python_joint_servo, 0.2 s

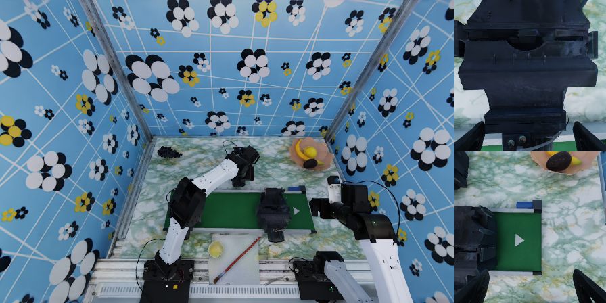R joints 0 43 56 -66 0 -1, 199 -304 220, 59 1 -81, 1 -100 0, 91. L joints -41 122 105 -52 -13 -37, 400 9 104, 40 -5 -92, -4 -100 3, 92. Camera -105 70 923, 62 0 -78, 1 -100 0
right.servo_j([0.007, 0.752, 0.969, -1.159, 0.000, -0.009])
right.gripper.move(0.091)
left.servo_j([-0.711, 2.127, 1.825, -0.901, -0.235, -0.638])
left.gripper.move(0.092)

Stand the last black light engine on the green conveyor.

right.gripper.move(0.093)
left.servo_j([-0.696, 2.211, 1.878, -0.910, -0.240, -0.640])
left.gripper.move(0.093)
